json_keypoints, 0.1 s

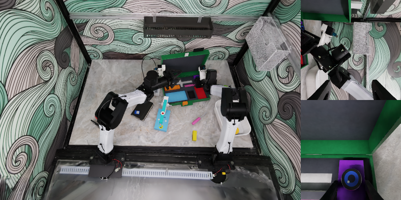R 556 -263 40, 76 17 -63, 21 -98 -1, 40. L 423 -91 245, 45 -89 1, 0 1 100, 61. Camera -159 45 956, 50 3 -86, 3 -100 -1
{"right": {"points": [464.7, -283.4, 115.0, 549.9, -233.9, 40.2, 562.2, -292.5, 39.5]}, "left": {"points": [369.2, 16.5, 244.4, 423.0, -90.5, 285.7, 422.7, -91.2, 204.6]}}

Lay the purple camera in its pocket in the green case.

{"right": {"points": [465.6, -282.9, 115.9, 550.4, -241.7, 38.0, 559.7, -287.8, 37.9]}, "left": {"points": [369.1, 16.5, 244.5, 422.9, -90.4, 286.3, 422.8, -91.2, 204.4]}}
